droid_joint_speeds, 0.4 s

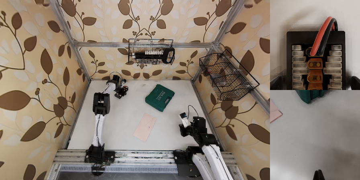R joints -2 32 23 -44 -14 -18, 192 -266 93, 60 23 -77, 37 -93 1, 0. L joints -7 144 120 -43 12 24, 567 203 14, 36 -25 -90, -56 -83 0, 93. Camera -125 61 893, 63 1 -77, 1 -100 0

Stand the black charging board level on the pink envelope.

[0.00, 0.00, 0.00, 0.00, 0.00, 0.00, 1.00, 0.00, 0.00, 0.00, 0.00, 0.00, 0.00, 0.43]
